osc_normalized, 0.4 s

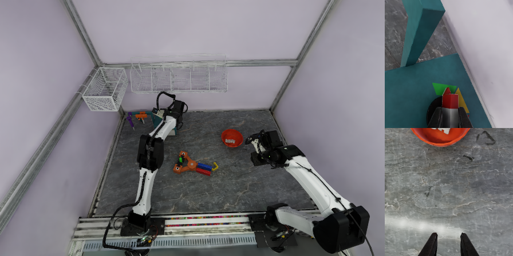R 262 -259 145, 40 7 -91, 18 -98 0, 23. L 595 230 122, 64 49 -59, 77 -39 50, 17. Camera -106 77 873, 63 -2 -78, -3 -100 0

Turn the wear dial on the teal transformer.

[0.000, 0.000, 0.000, 0.000, 0.000, 0.000, 0.52, 0.025, 0.011, 0.055, -0.009, -0.012, 0.004, 0.42]
